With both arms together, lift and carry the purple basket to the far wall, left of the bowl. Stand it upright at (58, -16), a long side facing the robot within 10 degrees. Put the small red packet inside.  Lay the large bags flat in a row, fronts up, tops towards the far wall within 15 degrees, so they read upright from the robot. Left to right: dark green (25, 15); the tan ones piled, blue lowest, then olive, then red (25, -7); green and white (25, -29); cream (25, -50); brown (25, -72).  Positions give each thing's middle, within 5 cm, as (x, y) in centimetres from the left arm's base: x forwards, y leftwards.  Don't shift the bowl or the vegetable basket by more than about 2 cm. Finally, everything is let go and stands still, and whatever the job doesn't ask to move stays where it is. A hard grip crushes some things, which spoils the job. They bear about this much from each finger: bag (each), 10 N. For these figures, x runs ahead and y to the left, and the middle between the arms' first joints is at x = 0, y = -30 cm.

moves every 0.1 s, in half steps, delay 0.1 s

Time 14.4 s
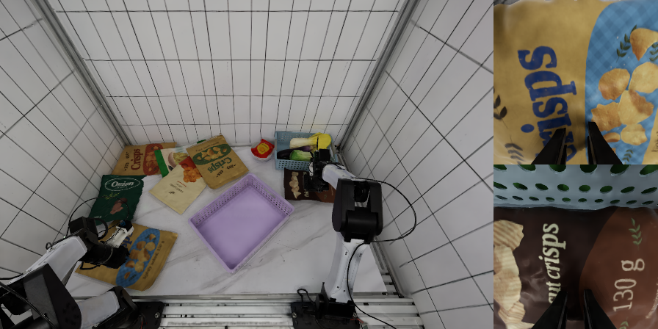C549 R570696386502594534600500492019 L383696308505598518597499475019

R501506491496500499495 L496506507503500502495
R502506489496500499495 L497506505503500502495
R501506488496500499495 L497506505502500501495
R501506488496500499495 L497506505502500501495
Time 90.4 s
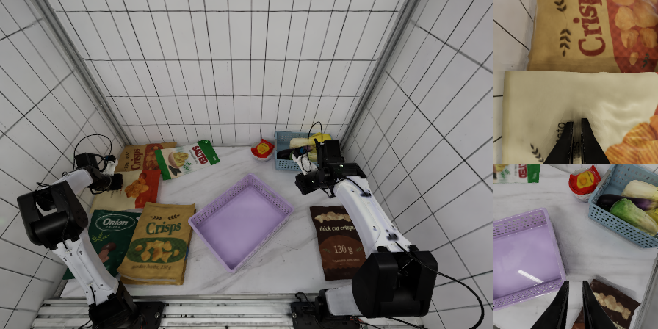C549 R545651362475583549590501543021 L351691386495586551600500508006

L500496500
L500496500
L500496500
L500496500
L500496500
L500496500
L500496500
L500496500
hold
L500496500500500500514
L500496500500500500509
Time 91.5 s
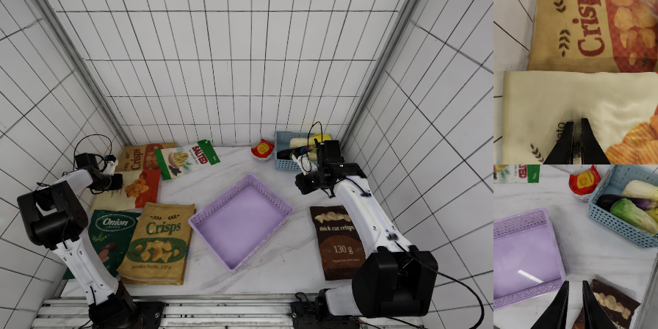C549 R545651362475583549590501543021 L351691386496586551600500508011

hold
L500496500
L500496500
L499496502
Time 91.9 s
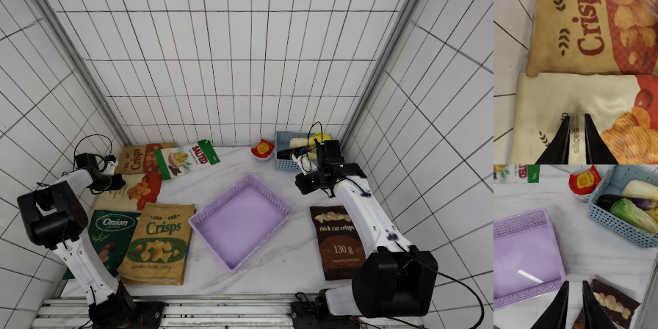C549 R545651362475583549590501543021 L352691386496586551600500508016

L499496502
L499452502
L499408502
L521400519504508501500
L547412534508516503500
L568448535504524501500
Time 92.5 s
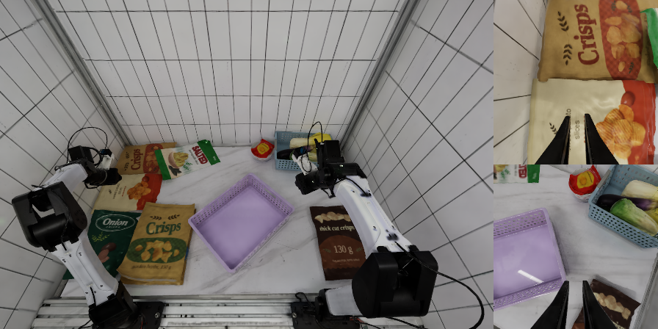C549 R545651362475583549590501543021 L351680388495585553600501508016

L587486539499530497505
L588498544498534496505
L583504548501534496500
L559518534498524496500
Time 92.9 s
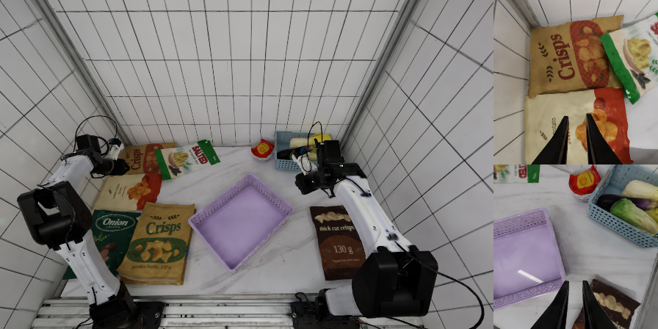C549 R545651362475583549590501543021 L363671395501583556600503493020

L563534532496526495500
L568538535494530494500
L572532543499534494500
L583530548499540494500
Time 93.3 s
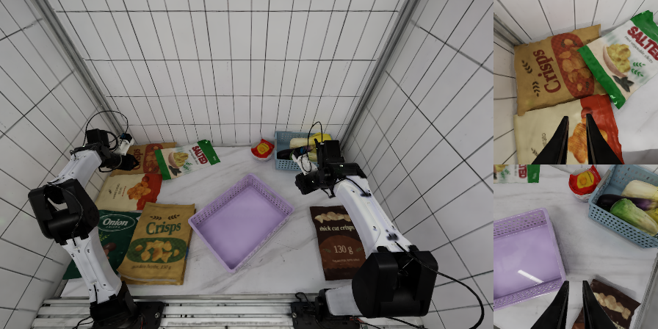C549 R545651362475583549590501543021 L372670401509582557598503480020

L587530546500544493500
L568532535499536494500
L570542532497534493500
L571550530494532494500
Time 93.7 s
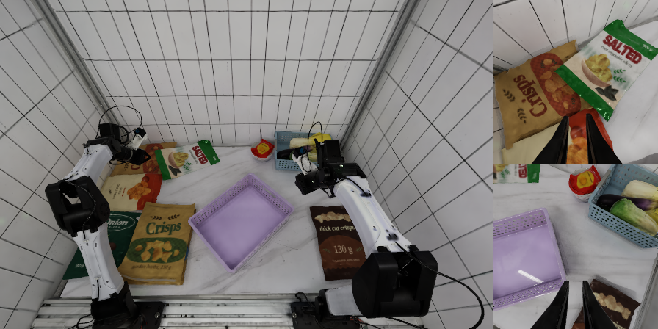C549 R545651362475583549590501543021 L382670409519580557593504463020

L567550533497530493500
L564558526494524494500
L556560518493518493500
L543554519494512494500
